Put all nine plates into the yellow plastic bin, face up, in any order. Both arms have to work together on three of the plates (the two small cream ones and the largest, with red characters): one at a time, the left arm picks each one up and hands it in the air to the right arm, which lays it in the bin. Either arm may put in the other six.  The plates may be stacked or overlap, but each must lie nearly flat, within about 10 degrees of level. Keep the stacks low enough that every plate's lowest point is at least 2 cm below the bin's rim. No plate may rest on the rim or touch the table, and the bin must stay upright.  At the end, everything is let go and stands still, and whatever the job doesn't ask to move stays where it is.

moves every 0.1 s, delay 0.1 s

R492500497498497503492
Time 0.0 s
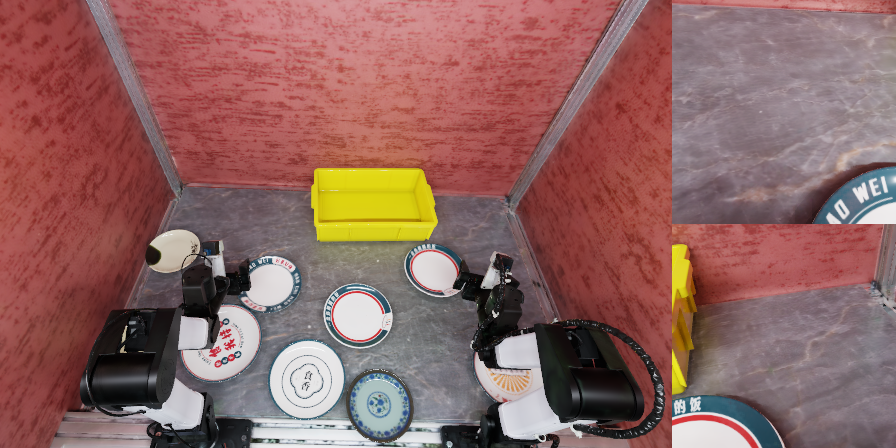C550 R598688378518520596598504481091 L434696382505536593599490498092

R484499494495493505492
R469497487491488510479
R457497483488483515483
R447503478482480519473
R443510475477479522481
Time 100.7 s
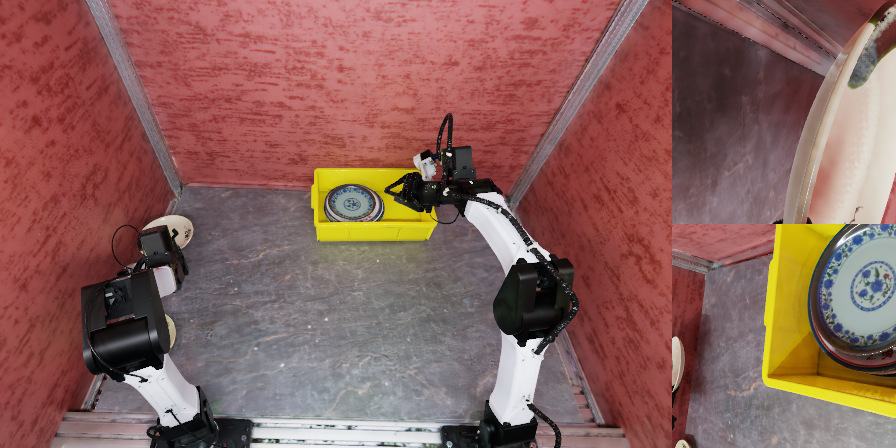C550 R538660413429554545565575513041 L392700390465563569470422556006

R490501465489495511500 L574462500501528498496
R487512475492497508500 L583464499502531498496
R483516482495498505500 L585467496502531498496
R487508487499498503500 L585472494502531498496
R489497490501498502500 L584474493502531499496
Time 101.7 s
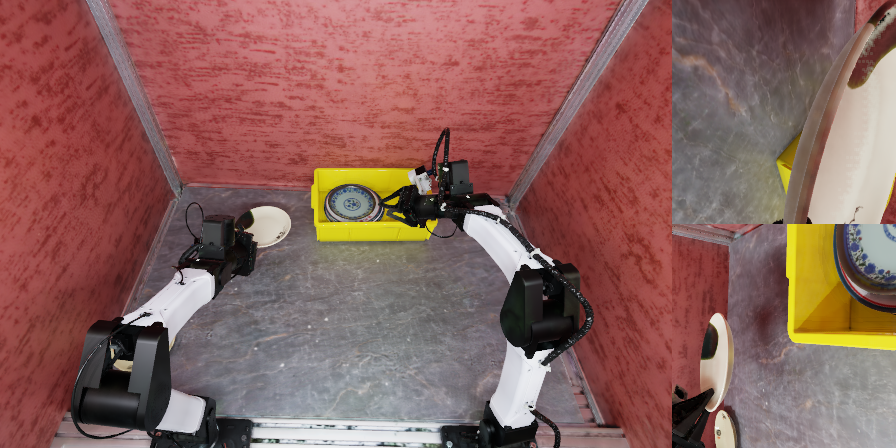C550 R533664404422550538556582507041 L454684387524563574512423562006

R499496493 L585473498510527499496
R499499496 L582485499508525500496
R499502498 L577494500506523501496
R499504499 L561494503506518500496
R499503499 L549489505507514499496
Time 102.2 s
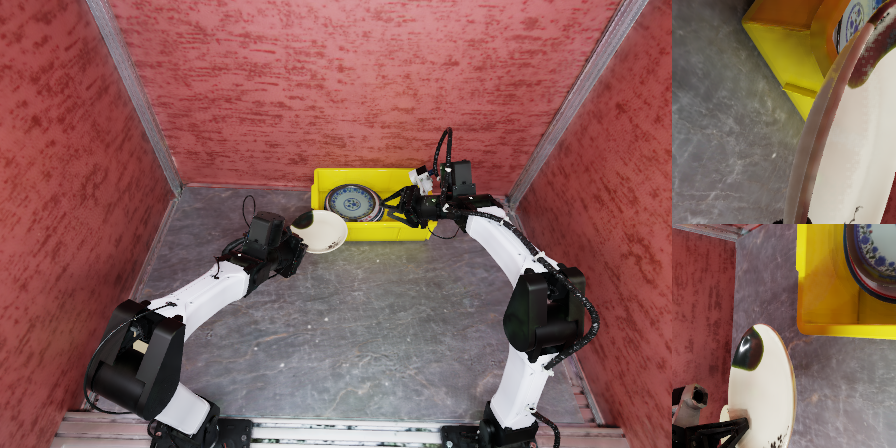C550 R533662402421549537555583508041 L486682384547562563533422553006

R500502499 L530484507508508498496
L517481509509504497496
L509481509508502497496
L507482509507502497496
L507483509507502497496
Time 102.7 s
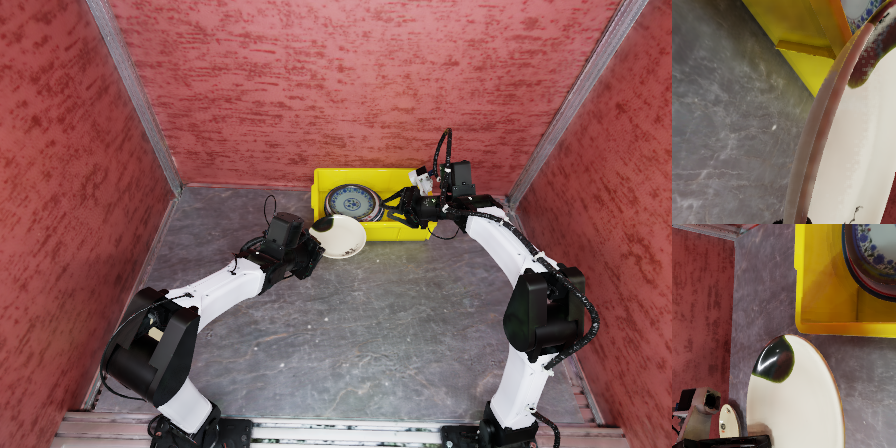C550 R533663402421549537555583507041 L495683383552562559538422549006

L507483508507502497496
L506484508506501497496
L505489505504501498496
L503493502
L502498500
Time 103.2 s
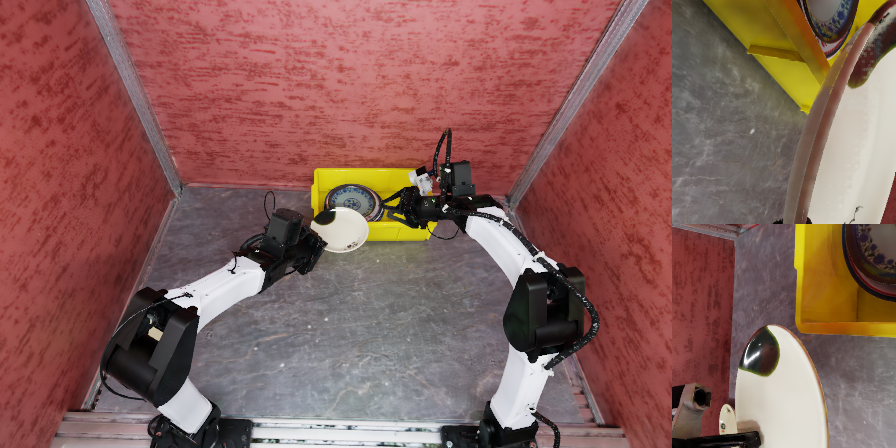C550 R533663402421549537555583507041 L496679386553558562537418544006

hold
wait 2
R497510499500500498500
R493520497501501497500
R489525497501501497500
R487522500503501497500
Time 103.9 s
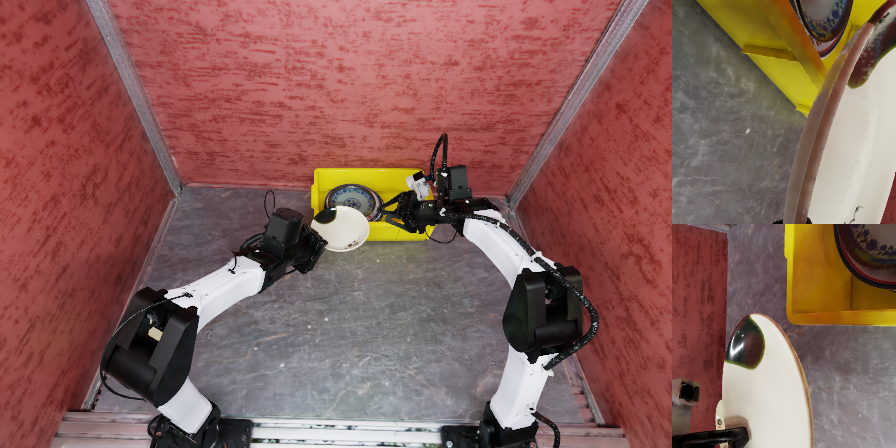C550 R531668400422552534556582505041 L496679386554557562537418544006

R487512505505502498500
R487508508506503499500
R486508508505503500500
R485509508504504500500
R486508509504504500500
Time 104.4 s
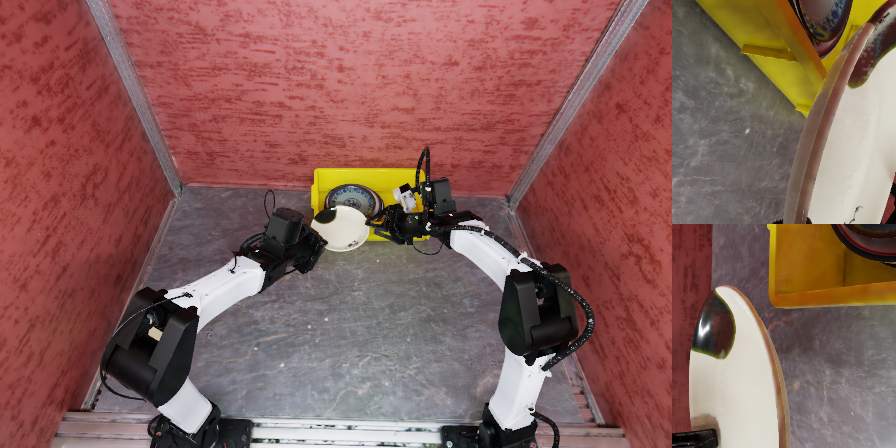C550 R525675397422553533558581507041 L496679386554557562537418544006

R487510509503504500500
R492507510502504500481
R497506511502504500481
R501506511501504500467
R503507510501503499477
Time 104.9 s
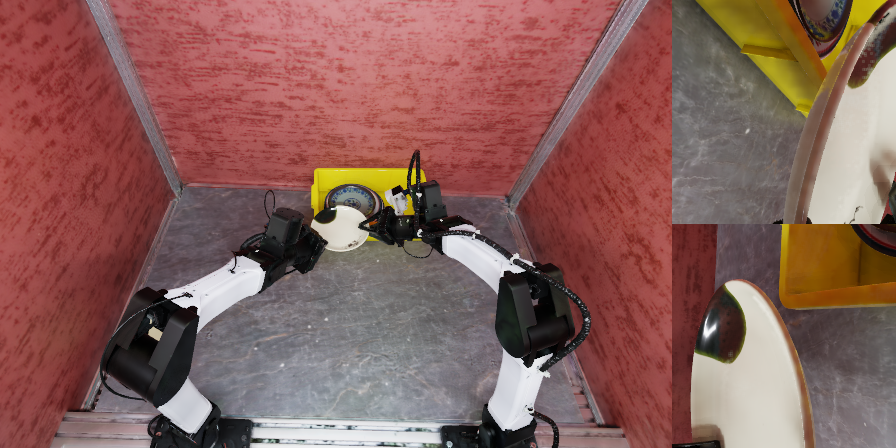C550 R521676397422552535558581508015 L496678386554557562537418544006

R501505508501502500492 L499503499
R499504507502500500494 L500503498
R499503507503499500494 L500503498
R500503507503499500494 L500502498
R500501506504499500494 L501501497
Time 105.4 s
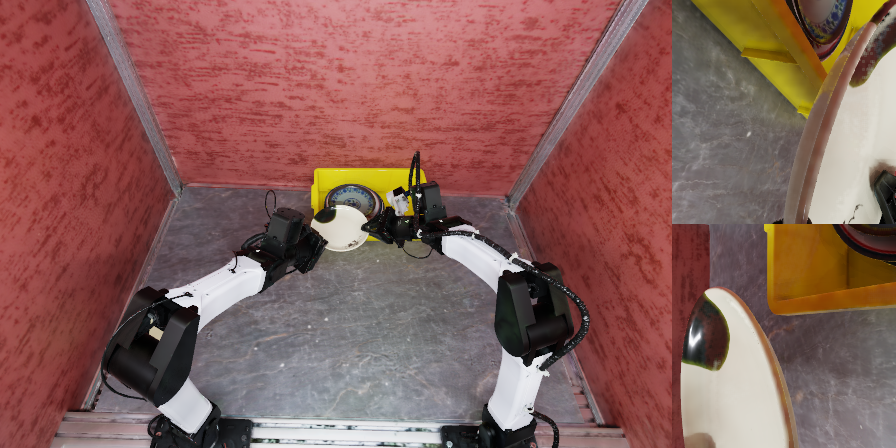C550 R521677397423553536558581504006 L496679386553558562538418543006

R500498505504499499494 L501499497
R500498505504500499494 L502498498
R501497505504500499494 L502498497
R501498505504500499494 L502498498
R501497504504500499494 L502499497
R500497504503500499494 L502499497
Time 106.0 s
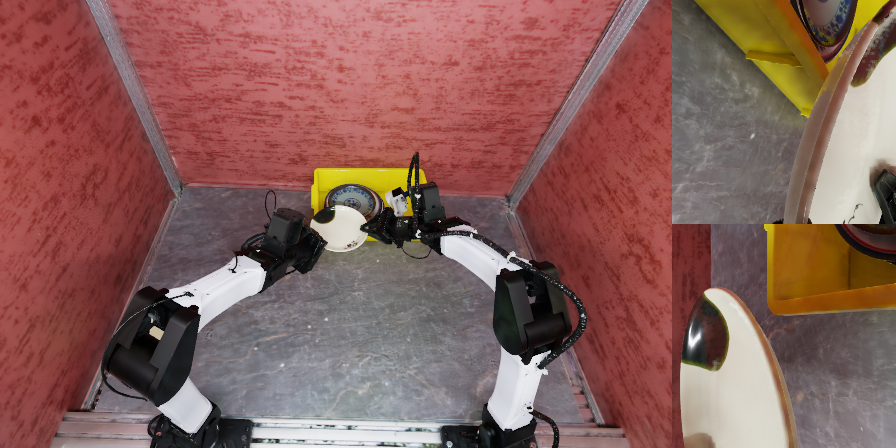C550 R521678398423552536558582505006 L496679386552558562538419544006

R500497503503500499494 L502499497
R500497503 L502499498
R500498502 L502499497
R501498502 L502499497
R501498502 L502499497
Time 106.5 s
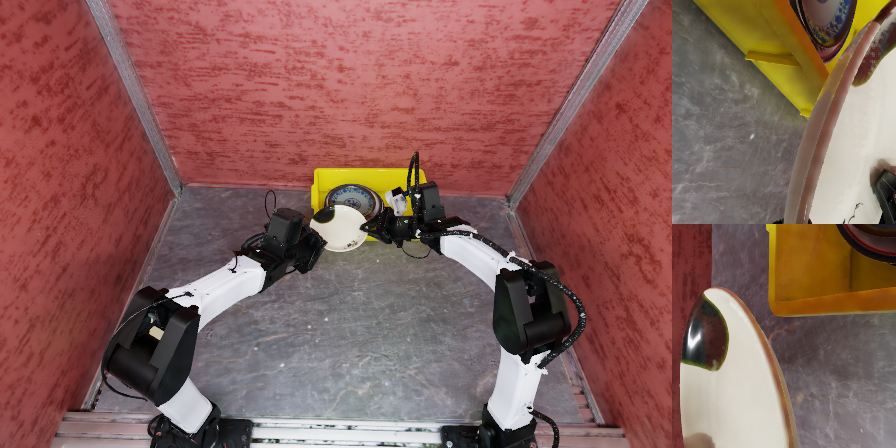C550 R520678398422552536558582506006 L496679386552558563538419544006

R501498502 L502499497
R500498502 L502499497
R501498502 L501499498
R501498502 L501499498
R501498502 L501499498
R500498502 L501499498
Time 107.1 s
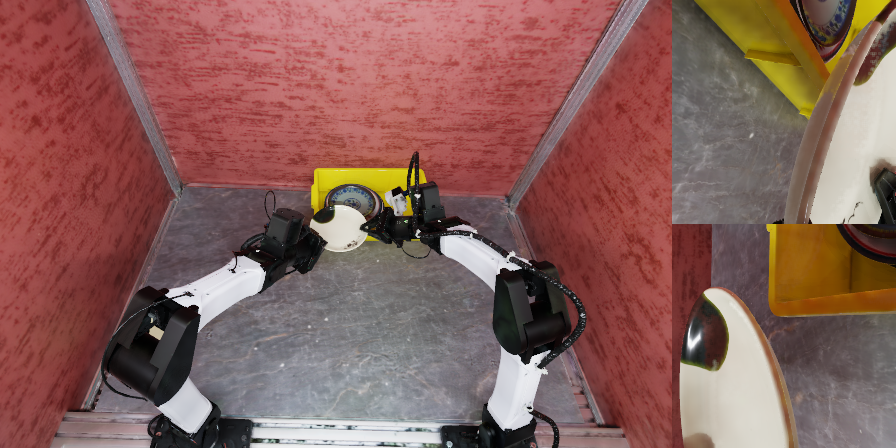C550 R520678398423552536558581506006 L496679386553558562538418544006

R500498502
R500498502
R501498502
hold
hold
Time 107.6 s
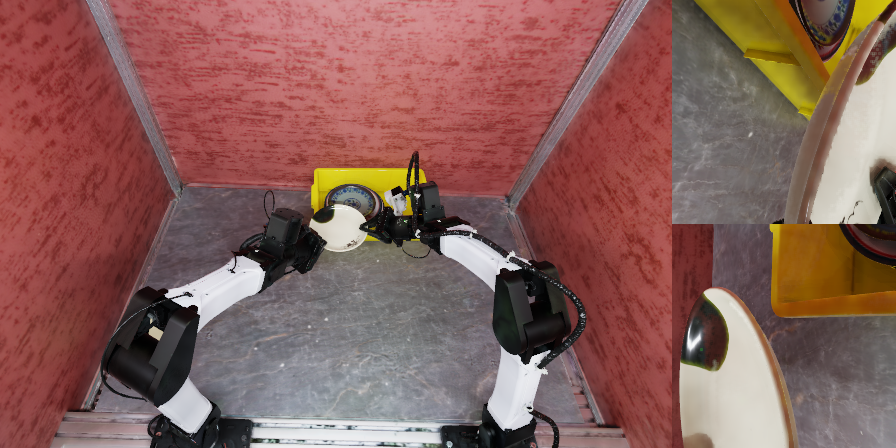C550 R520677398422552536558581508006 L496679386553557562537418544006

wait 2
L500500499500500500538
L500500499500500500538
R499502496495500502500 L494501502502498503525
R497505488489499504500 L488506505503496507500
R497506487488499504500 L480501500503495509500
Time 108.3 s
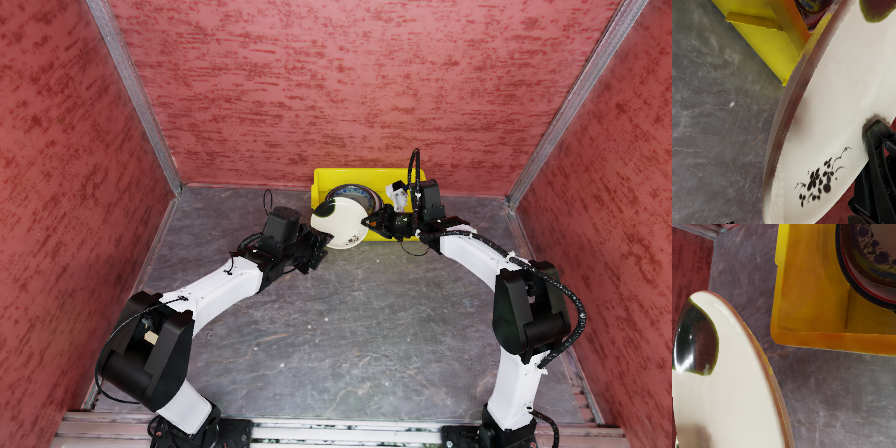C550 R521676402425551543562577516005 L499676383561555558532417545042

R497506487488499504496 L474494494504495509500
R502501496490500504496 L469487488504495510500
R507496506494502503496 L467487487504496511500
R518488527498505501496 L463498489501498520500
R529485543500508500496 L460510490499500529500
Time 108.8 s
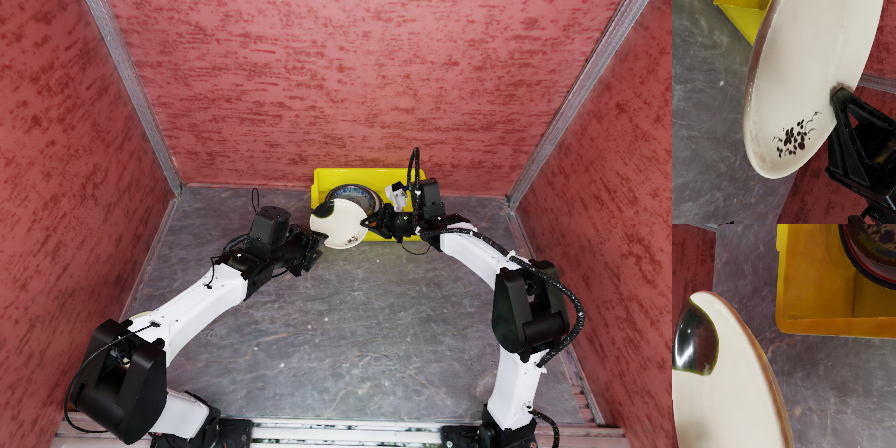C550 R521675402424551539559580510005 L494666376562553558531416543042

R538484557501511498496 L453518487496503538500
R542487562501512496496 L444518484497505544500
R538495556499511495496 L433520479496506549500
R532504548498511494496 L427524475495507552500
R523517533496509494496 L423527473493509553495
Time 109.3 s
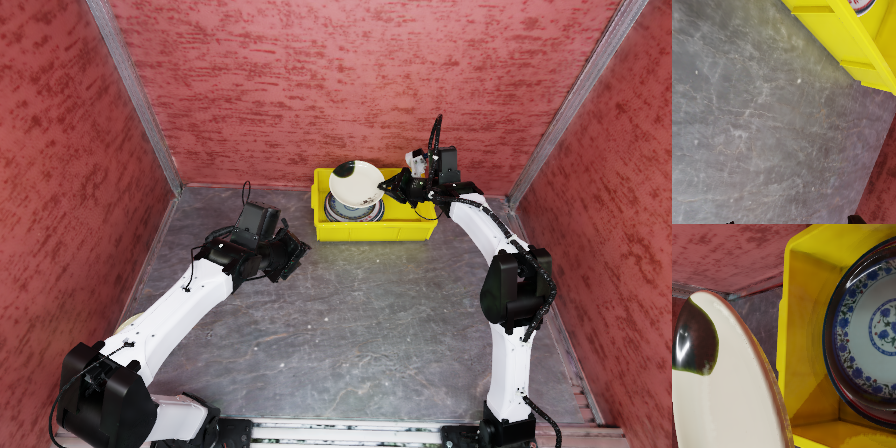C550 R533665427429548552560580508005 L483667367547573549558432545042

R516526524495508494496 L420528472491510554495
R509533516496506495496 L417527471490511554494
R506536513497505496496 L416524470490513554500
R505527509498503497496 L415521470489514553500
R504517506500503498496 L415519469487515554500
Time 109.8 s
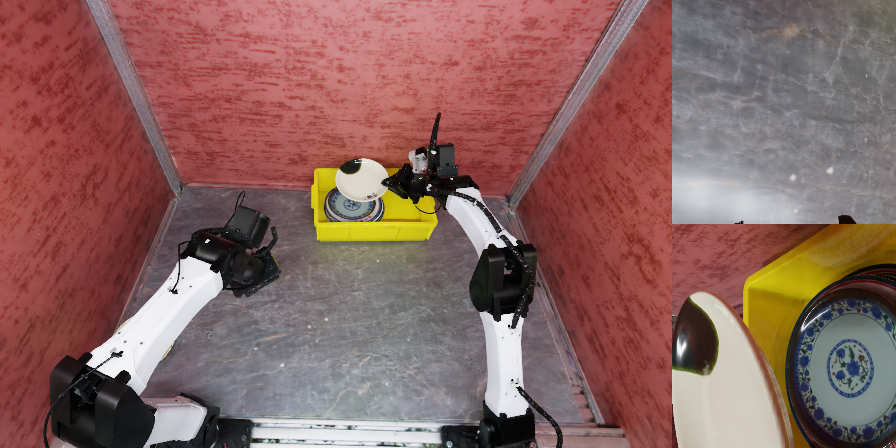C550 R537672435435553555563577501005 L462674355514592536586471542035

R503511504 L415522468484515554495
R503507504 L415521467482515555495
R503505503 L415518468482516554495
R503505503 L417513470481516553500
R502505502 L421510473481517553500
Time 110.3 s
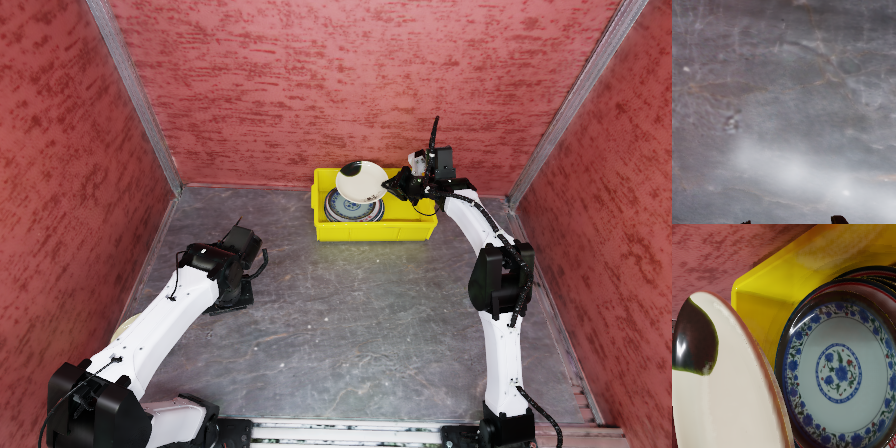C550 R537675436436553555564577500005 L440683343475595521594519530030

R502502501 L424508476480518553500
L432507481479518551500
L439504487480518548500
L451503496484516541500
L460504501486514536500
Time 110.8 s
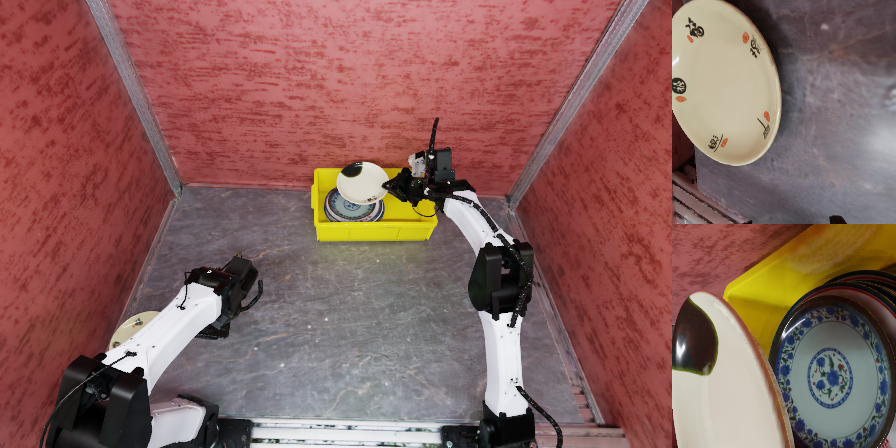C550 R538676436437554556565576500005 L421692332440579509580560507029

L467508505490511528500
L471513508493509523500
L475506508495507519500
L480497507496507518500
L483489507496507517500
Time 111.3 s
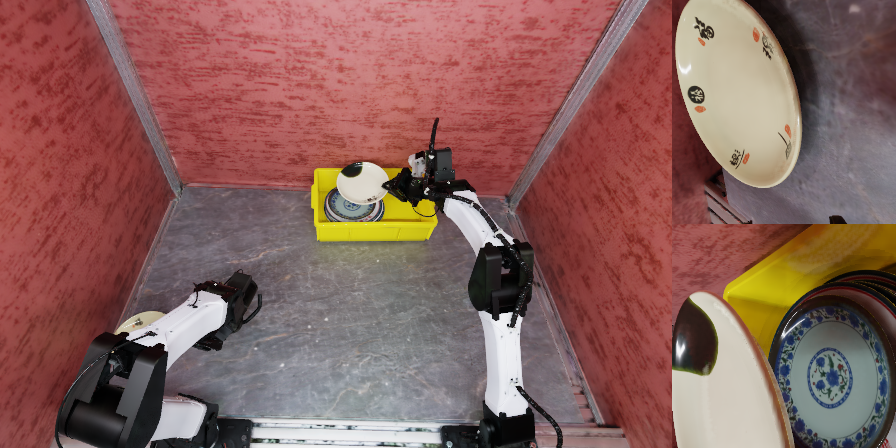C550 R538676436437554556565576500005 L415701332430571507572570499029

L483488504495506517500
L482489501493506517500
L482489500493506517500
L483489500494505515500
L486488501496504513500
